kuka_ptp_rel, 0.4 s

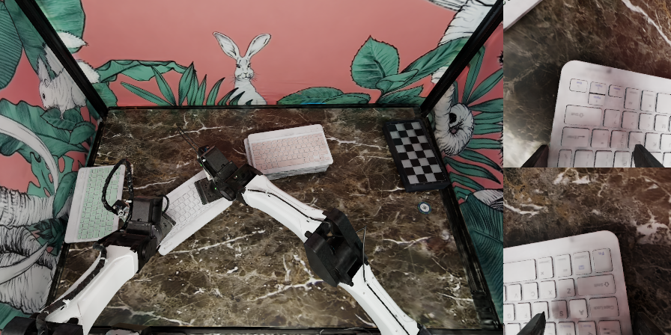R joints 48 148 130 -39 -5 20, 414 169 46, 31 45 -84, 52 -82 -25, 66. L joints -5 78 34 -20 -15 -54, 290 314 51, 45 20 -87, 73 -64 23, 66. Camera 38 31 865, 48 2 -88, 0 -100 -2

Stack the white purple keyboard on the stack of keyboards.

R: PTP_REL {A1 -0.33, A2 0.21, A3 -0.33, A4 0.17, A5 0.89, A6 -0.01}
L: PTP_REL {A1 0.21, A2 0.38, A3 -0.07, A4 -0.57, A5 -0.17, A6 -0.09}
L: GRIP(66.2)
